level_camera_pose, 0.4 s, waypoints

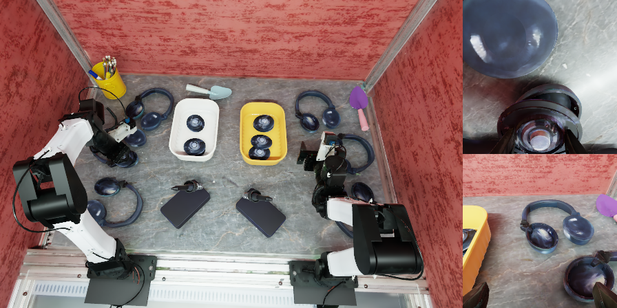R 298 805 410, 6 34 94, 100 -1 -6, 90. L -374 851 395, 9 99 8, 84 -3 -54, 44. Camera 901, 1 90 43, 100 -1 0
R575701353506534594600499494090 L407713349509599508584497446044

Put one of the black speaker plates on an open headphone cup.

L407715349509599506584496446025
